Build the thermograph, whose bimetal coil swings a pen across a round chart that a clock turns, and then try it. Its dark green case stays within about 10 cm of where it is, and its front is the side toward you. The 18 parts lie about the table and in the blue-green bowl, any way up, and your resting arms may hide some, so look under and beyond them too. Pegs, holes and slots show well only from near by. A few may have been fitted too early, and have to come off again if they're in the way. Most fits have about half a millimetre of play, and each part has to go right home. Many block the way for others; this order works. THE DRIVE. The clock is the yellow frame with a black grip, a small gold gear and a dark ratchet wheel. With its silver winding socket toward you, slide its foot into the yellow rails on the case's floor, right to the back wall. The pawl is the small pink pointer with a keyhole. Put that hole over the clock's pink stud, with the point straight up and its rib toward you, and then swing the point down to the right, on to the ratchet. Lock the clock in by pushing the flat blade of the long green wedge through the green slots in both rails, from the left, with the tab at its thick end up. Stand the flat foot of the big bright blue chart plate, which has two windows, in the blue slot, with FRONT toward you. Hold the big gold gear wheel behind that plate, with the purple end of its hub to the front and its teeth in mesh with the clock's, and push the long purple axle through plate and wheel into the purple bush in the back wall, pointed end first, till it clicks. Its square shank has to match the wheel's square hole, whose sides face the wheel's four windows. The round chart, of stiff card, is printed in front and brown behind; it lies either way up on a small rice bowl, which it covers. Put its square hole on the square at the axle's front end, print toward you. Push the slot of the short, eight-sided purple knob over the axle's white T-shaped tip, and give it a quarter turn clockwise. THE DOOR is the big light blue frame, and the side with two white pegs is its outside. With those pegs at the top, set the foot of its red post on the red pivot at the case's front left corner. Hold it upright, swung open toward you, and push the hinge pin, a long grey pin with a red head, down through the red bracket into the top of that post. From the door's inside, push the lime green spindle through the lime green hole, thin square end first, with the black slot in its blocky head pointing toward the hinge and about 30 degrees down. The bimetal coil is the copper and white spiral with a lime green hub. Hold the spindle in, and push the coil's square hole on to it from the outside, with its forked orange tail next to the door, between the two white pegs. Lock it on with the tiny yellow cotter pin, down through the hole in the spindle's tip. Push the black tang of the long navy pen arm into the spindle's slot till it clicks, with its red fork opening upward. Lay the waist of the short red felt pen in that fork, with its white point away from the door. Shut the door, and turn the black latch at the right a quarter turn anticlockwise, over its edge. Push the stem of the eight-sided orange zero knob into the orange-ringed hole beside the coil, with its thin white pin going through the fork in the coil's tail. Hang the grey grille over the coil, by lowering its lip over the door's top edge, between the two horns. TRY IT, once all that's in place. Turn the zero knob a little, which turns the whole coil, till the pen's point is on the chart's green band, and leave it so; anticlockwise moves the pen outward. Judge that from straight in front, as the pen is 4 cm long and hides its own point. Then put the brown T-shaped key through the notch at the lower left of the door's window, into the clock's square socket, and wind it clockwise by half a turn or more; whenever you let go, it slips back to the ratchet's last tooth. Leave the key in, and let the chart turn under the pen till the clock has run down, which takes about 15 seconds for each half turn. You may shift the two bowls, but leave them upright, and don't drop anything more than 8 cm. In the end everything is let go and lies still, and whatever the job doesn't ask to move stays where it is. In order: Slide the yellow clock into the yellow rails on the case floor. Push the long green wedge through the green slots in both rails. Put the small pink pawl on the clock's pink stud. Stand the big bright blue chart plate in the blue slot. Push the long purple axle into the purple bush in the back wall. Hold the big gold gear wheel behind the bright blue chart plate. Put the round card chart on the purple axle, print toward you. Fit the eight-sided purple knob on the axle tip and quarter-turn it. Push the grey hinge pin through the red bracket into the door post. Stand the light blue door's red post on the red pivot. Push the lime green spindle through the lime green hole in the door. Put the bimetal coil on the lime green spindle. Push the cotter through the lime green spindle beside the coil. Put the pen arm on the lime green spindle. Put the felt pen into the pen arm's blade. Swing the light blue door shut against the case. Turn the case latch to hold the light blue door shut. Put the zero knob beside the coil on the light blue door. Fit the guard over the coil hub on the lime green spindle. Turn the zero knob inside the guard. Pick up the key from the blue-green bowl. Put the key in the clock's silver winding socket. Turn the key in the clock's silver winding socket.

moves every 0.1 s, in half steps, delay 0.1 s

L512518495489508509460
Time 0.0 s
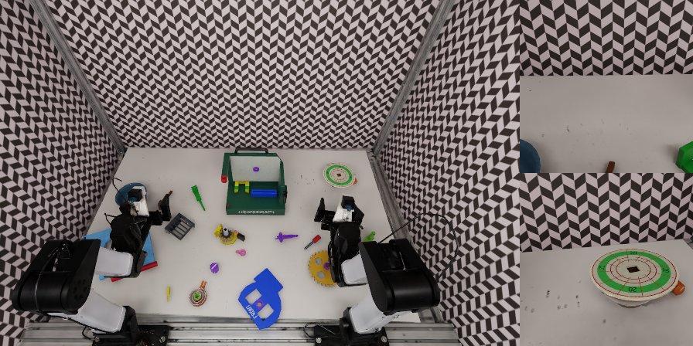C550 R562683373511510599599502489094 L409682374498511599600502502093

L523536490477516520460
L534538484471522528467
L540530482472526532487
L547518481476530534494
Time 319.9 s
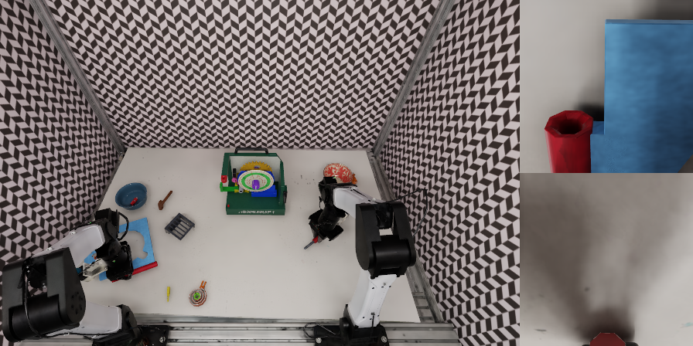C550 R549714353486599491562501421015 L392714322495600495456502590042

R500500500500500500485 L502500499500500500460
R500500500500500500485 L500500500500498500460
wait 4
R499468508507496499490 L503468492496500498490
R502438517513494497490 L505438485493502498490
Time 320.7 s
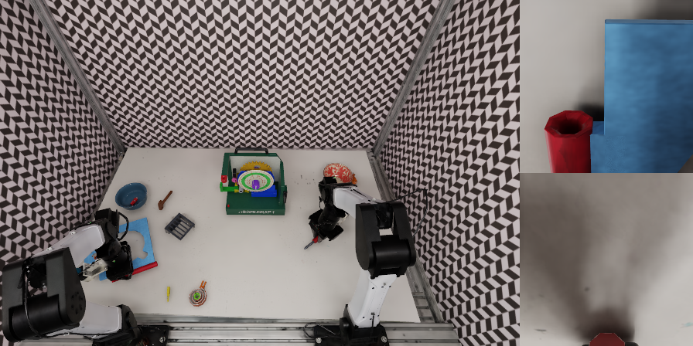C550 R549714353487599491562501421015 L392714322495600495456502590042

R491426513527486495490 L510416505505510503490
R479426510537478494490 L508406533522518510490
R482456500529480496490 L506432529519516510490
R482476494529478494490 L516452528521522509490
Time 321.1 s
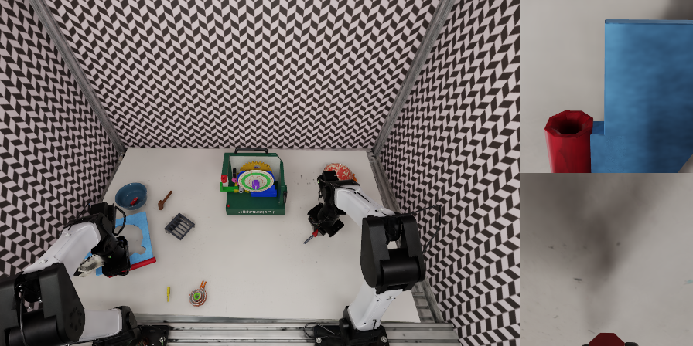C550 R547704354488599503566510426015 L394705323494600500459497591042

R482486494532476491490 L525466529522528510490
R474480491540470492490 L536464538530538514490
R470466499547468493490 L537464542536540517490
R472464508552468492490 L535464546537540518490
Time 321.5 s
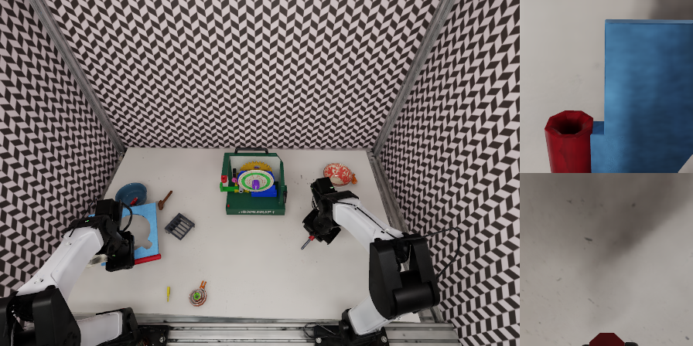C550 R543701349491598515575517436015 L400700327492599512474486595042

R472468508550468491490 L532464549538538520490
R471468509550468491490 L530462553540538518490
R471466509550470491490 L530460556543538519490
R471464512553470491490 L533458559545538519490
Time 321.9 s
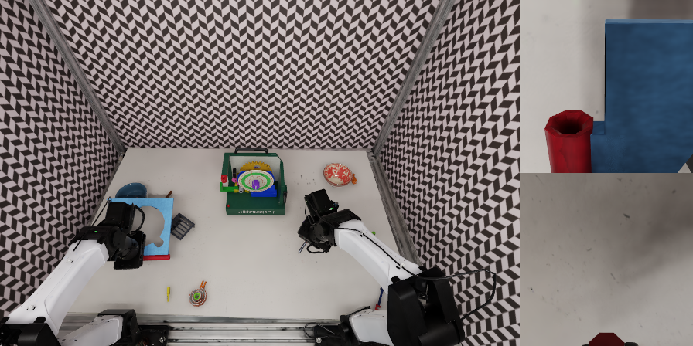C550 R538697346490593534585526454015 L407696330492596528495471596042

R468462512553470491490 L535456559545540519490
R468460512554470493490 L535452562547540518490
R466456513554470493490 L537450564550540518490
R467454510554470493490 L541446565550540518490
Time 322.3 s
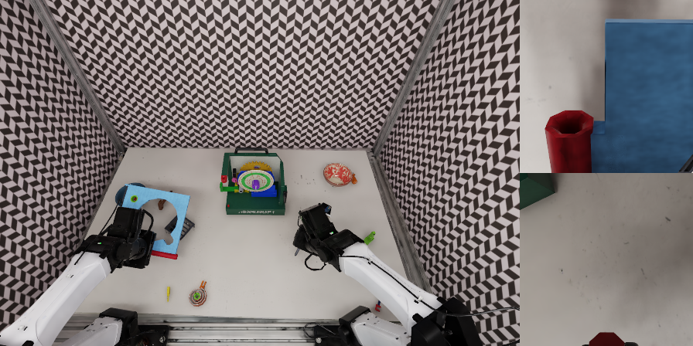C550 R533693343486584552592531476015 L414694335495589545517457589042

R464452510554470493490 L543444566551540516490
R463452509556470494490 L543440566550538515490
R460452508554470495490 L542440564551538514490
R458450510552470500490 L542438561550536512490
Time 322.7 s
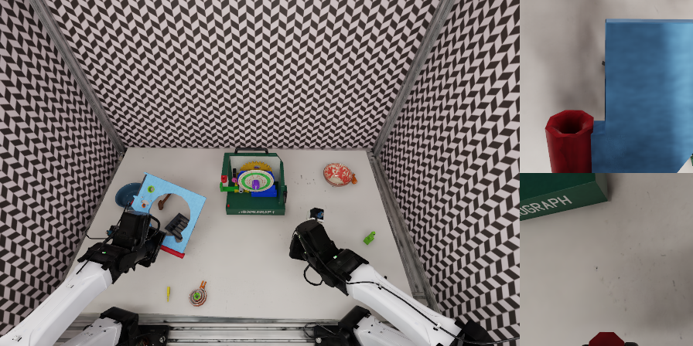C550 R528689340478572566595530499015 L421691339501581559537445575042

R455448512551470501490 L543438558552534511490
R452450518549468505490 L544436557550534509490
R448450519548468506490 L544434557549534508490
R443448526548464509490 L546428556551534506490
